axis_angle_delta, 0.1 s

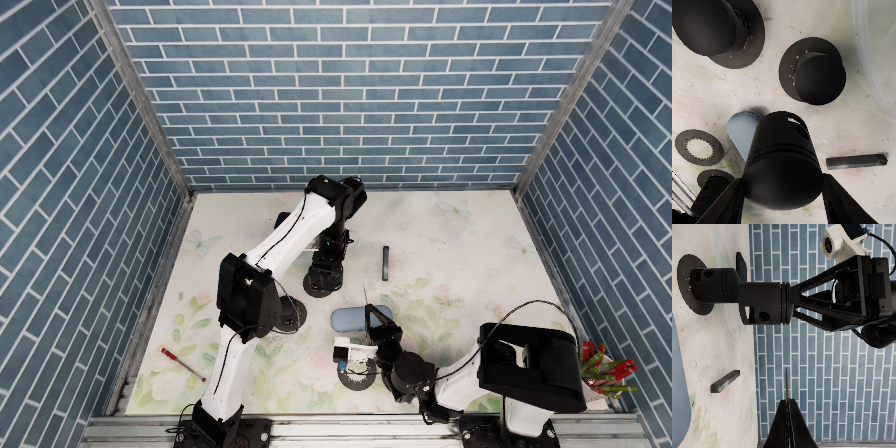R 227 -18 149, 95 31 -2, 2 2 100, 2. L 336 70 164, -3 1 -100, 97 -22 -3, 56. Camera -130 62 889, 64 0 -77, -1 -100 0

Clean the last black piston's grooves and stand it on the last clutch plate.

right position: 3.4 -2.9 -0.7; rotation: 0.83 0.46 0.31 19.1; gripper: 0.0
left position: 0.1 -0.4 -0.1; rotation: -0.26 -0.48 -0.84 2.2; gripper: 1.5
